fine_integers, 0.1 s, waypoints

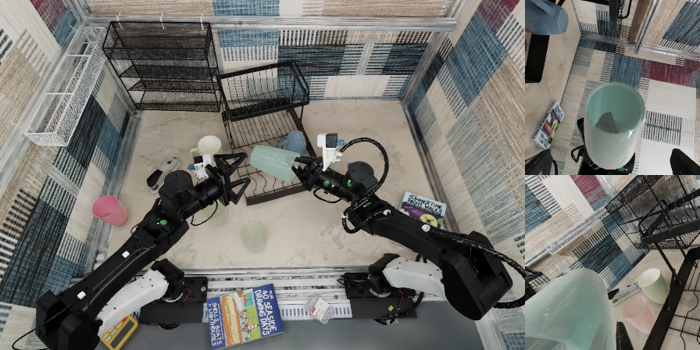R 276 -47 271, 54 84 5, 70 -42 -58, 7. L 240 79 286, 61 -78 -10, 21 3 98, 90. Camera -156 28 920, 51 0 -86, -2 -100 -2
27567,-4694,27098,-16175,-3015,-11969,656,23966,7942,28605,15354,6940,3630,8973

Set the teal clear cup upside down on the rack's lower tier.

27525,-4633,26992,-16168,-3012,-11949,0,23762,8017,28356,15405,6888,3596,8984
